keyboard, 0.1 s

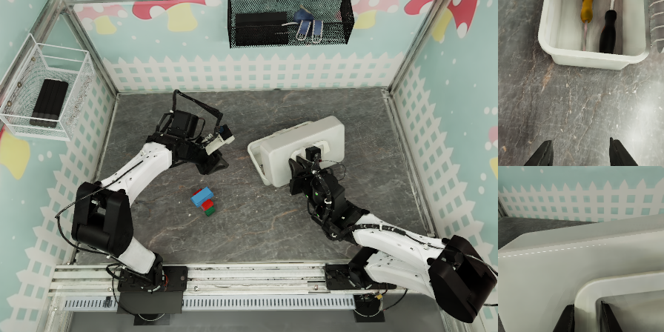R 119 761 454, -36 22 91, 93 12 34, 19. L -102 812 493, 59 77 25, 47 -8 -88, 42. Camera 948, -2 86 50, 100 2 0

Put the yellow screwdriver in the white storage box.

R> a3 r1 w7 k2 l1 x19 L> r1 w3
